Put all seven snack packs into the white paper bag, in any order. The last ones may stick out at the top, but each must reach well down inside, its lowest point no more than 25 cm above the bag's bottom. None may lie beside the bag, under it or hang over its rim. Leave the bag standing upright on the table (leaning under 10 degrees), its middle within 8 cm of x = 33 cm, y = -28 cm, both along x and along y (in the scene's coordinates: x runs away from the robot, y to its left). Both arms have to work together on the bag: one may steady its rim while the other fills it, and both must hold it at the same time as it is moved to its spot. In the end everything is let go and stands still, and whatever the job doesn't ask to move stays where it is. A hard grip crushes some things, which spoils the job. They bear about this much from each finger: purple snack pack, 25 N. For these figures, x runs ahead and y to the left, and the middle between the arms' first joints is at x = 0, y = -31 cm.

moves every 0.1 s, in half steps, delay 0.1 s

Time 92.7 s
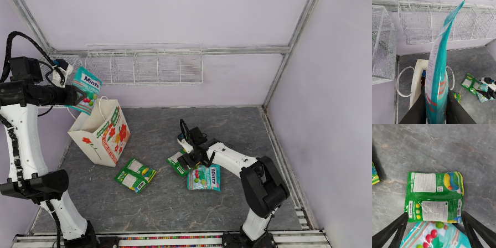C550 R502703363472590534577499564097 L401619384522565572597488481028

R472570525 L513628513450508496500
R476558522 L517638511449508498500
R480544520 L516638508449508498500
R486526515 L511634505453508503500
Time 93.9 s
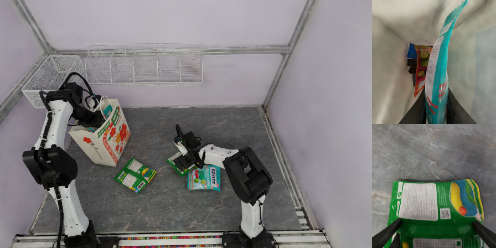C550 R497715368473589536578499563093 L404672388527592527596477481028

R499504497497500501488 L499544497500502507500
R499502497497500501488 L499526490
R499502497499500502488 L499512487
R499502497499500502494 L500502488
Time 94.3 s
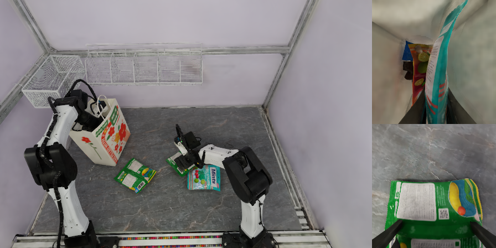C550 R497715369473589536578498562089 L404680389526593527596478481028

R499502497497500501494 L498502484495502504500
R499502497499500502494 L500502481493502503500
R499502497499500502504 L500502478493502503500
R499502497 L500502478493500503500
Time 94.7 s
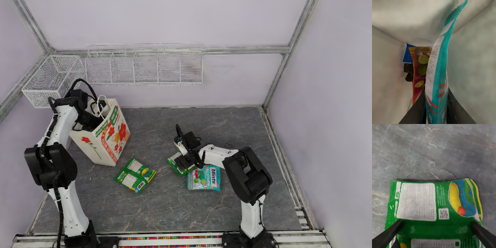C550 R497715369473589536578498562089 L404680390526592529596479480028

R499502497 L500502481492500502500
R499502497 L501502484493500503500
R499502497 L500502488494500501500
R499502497 L501502491
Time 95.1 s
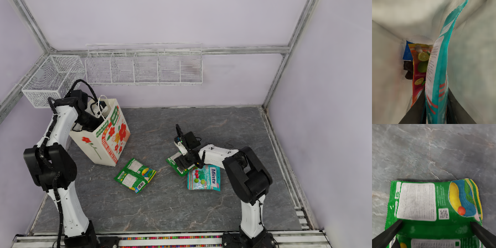C550 R497715369473589536578499562089 L404680388525593527596480480028

R501502496 L500502493
R502502497 L499502494
R502502497
R502502497
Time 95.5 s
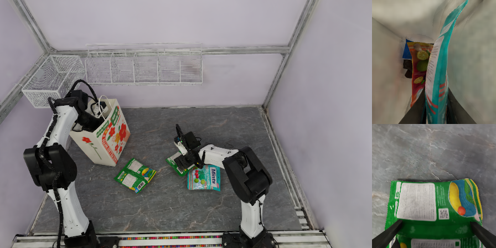C550 R497715369472589536578499562089 L404680388525593526596480480028

R502502497
R504492493
R505480492
R509448487 L500492500500500500522
R512418482 L500484500500500500522
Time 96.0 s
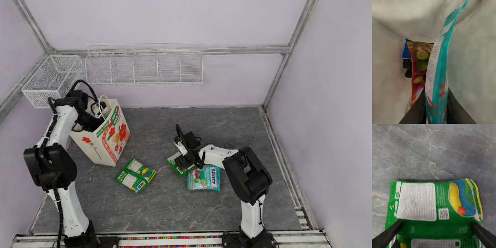C550 R497715368472589536578499562089 L404680387525593526596480480031

R496384481509490504500 L499446502503500499514
R474352493526484512500 L498408506507498500500
R430330502550466525500 L495364508521496501500
R397322507566454534500 L491358499522496503500
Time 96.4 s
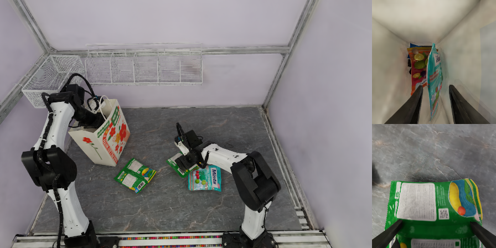C550 R497706363470589534576500565089 L404668388524592532596483479048

R379316500583444542500 L481366481528492509500
R375314490592440546500 L472364470538488515500
R383302474602440549500 L459380445548478514526
R387278465610440555500 L451370428562470511526
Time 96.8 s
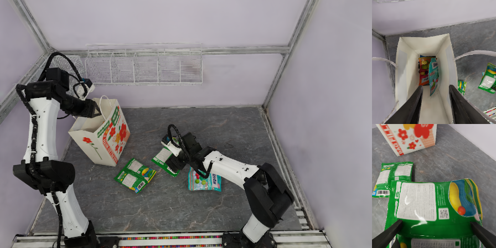C550 R481688359446571546556490582089 L403644385518585550597492478054

R402252446616444561500 L481378426568474501514
R417234429619448566500 L513380444571482494500
R441240421612456566500 L572412463554504483500
R462252418606464564500 L616438475537522476500
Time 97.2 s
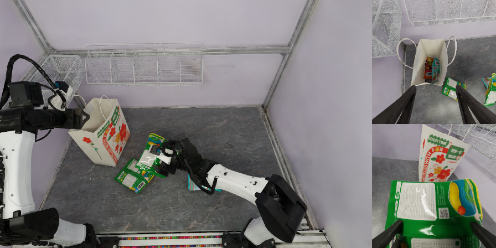C550 R467668348419536547534464587089 L401626364509568573599499488074

R483292439584476555500 L648456470521538471500
R497328457566486545500 L655464455512544470500
R507366478548496536500 L646466433506546468500
R510394488534500529500 L640466417504546469500
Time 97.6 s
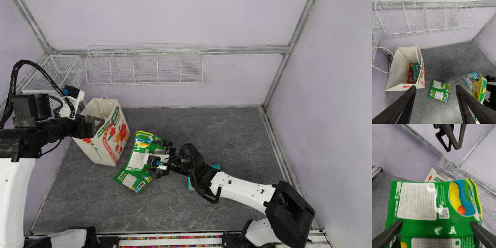C550 R461650339408508539528444578089 L424619353531557576594491468074

R513408492527502525500 L623478406498546470500
R512412493524504522500 L613490399492546471500
R513414494522504521500 L590518420489536476500
R513416494522504521500 L577538440489528481500
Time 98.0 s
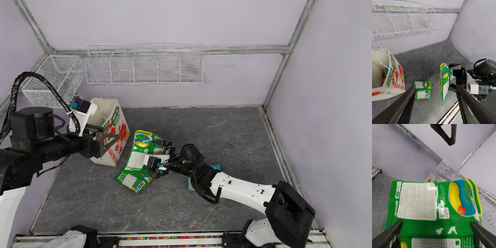C550 R461648338408504538529441575089 L443615334556550566581481445074

R513422499519504522500 L564562479492514487500
R509438501515504517500 L557566511499506490500
R503464502508504510500 L556560546504498491500
R501482506504504505500 L558546564508492491500
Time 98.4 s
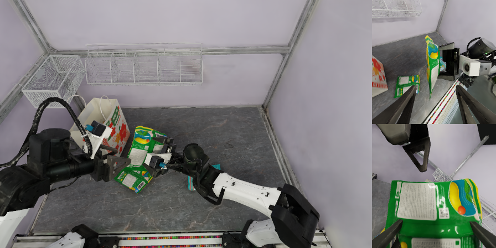C550 R462639337408494538533438571089 L451628323565554554573474437074

R499490504 L560522573512492489500
R499492504 L559510571514492490500
R499494504 L547496567512492489500
R498496503 L538490556511494490500
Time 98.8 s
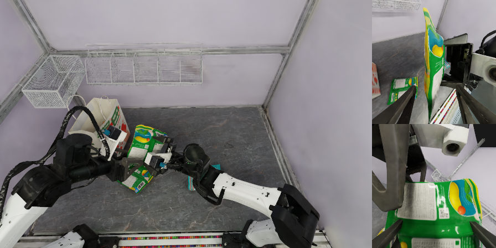C550 R463638337408492539535437569089 L458637328565553554574474438074

L527484544510494492500
L523484534507496493500
R499504502 L521488530506498494500
R500506500 L520492528504498493500
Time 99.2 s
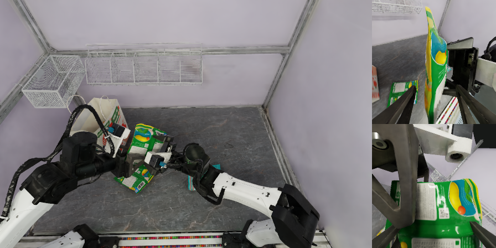C550 R462637337409491540536437569089 L459637331564552557575474439074

R499504502 L519490526504498493494
R500506500 L519492526504498493494
R500506500 L516492523503498495488
R500504500 L512492515503500495488
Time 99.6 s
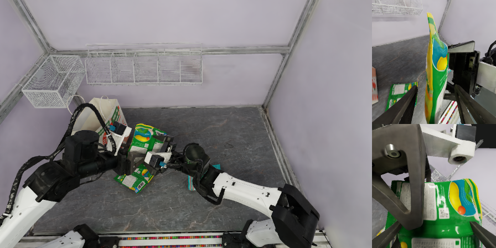C550 R462637337409491540536437569089 L460637332565551557575474439069

R500506500 L507492507504500498488
R498504499 L502494501503500499488
R498504499 L500498500500500500488
R498504499 L498502499500500500488
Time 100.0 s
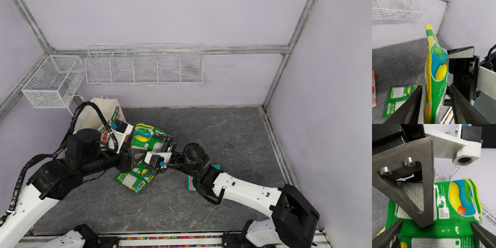C550 R462637337409491540536437569089 L462636334565548558574474439048

R500504500 L498502499500500500488
R500504500 L498502499500500500488
R498504499 L498502499499500502488
R500504500 L498502499500500500488
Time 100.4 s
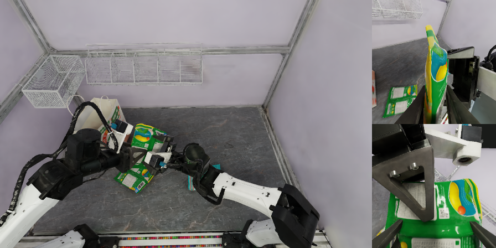C550 R462637337409491540536437569089 L462636335565548559575474439033

R500504500 L499502497500502500488
R500504500 L501500496500504500488
R500504500 L502500497500504500488
R500504500 L503500495500504500488
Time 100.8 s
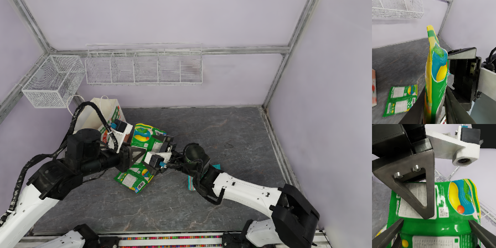C550 R462637337409491540536437569089 L462636335564548559575473440028

R499504502 L503500495502504501494
R500504500 L502500497500504500494
R500504500 L502500497500504500494
R500504500 L502500497500504500504
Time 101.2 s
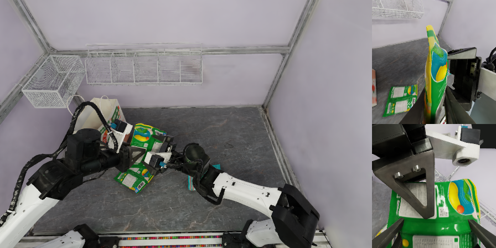C550 R462637337409491540536437569089 L461636335564548559575473440027

R500504500 L503500495
L503500495
L502500497
L502500497
L502500497
L502500497
L502500497
L502500497
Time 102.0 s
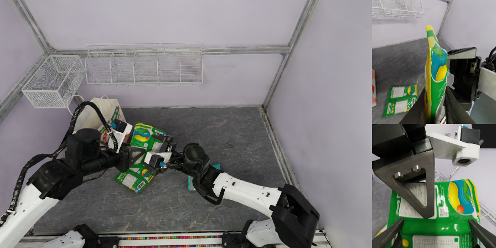C550 R462637337409491540536437569089 L461636335565548559575473440027

L502500497
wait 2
R497504501498500499514
R497504501498500499509 L501500498
R499504502498500499507 L494500501
R502504504 L488498507
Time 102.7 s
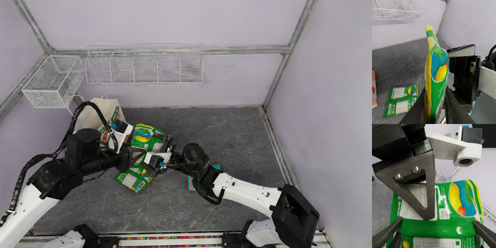C550 R462637337408491539535438570096 L462636335565549558574475438027

R522508495 L463492521498494499500
R540510486 L438486536498490499500
R565528485489504495500 L397470559503478502500
R577544488476508494500 L372448579511468502500
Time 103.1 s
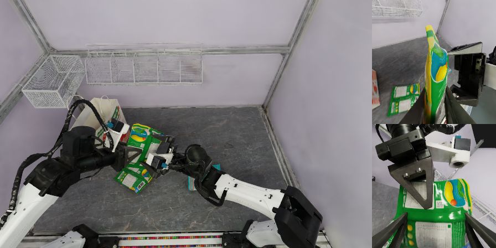C550 R465637336408491539536438570097 L456637337566550556573474437027

R564578508447518490500 L353428583519454508500
R546616528423524483500 L346422579522448510500
R537654543402536479500 L336422565522442514500
R542678553389548476500 L324424558521436516500
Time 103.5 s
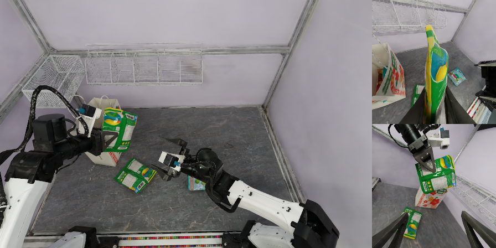C550 R474643336411502546540455580097 L433629349551546573586481453027

R555682548388560475500 L316426540519432519500
R565682543389566476500 L313428527517432521500
R582662532400576478500 L334438535508440524500
R593646522408580476500 L355450547500450526500
